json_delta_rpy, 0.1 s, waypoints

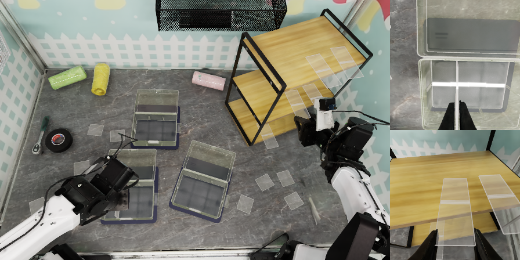R 405 -383 180, 89 20 -42, 22 -98 -1, 43. L 186 194 81, 26 1 -97, 4 -100 0, 7. Camera -5 -3 863, 47 -5 -88, -2 -100 4

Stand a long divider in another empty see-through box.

{"right": {"position": {"x": -0.6, "y": 0.7, "z": 0.0}, "rotation": {"roll": 0.2, "pitch": 0.2, "yaw": 0.1}, "grip": 0.00}, "left": {"position": {"x": 0.0, "y": 0.3, "z": 1.4}, "rotation": {"roll": 0.3, "pitch": -0.1, "yaw": -0.8}, "grip": 0.00}}
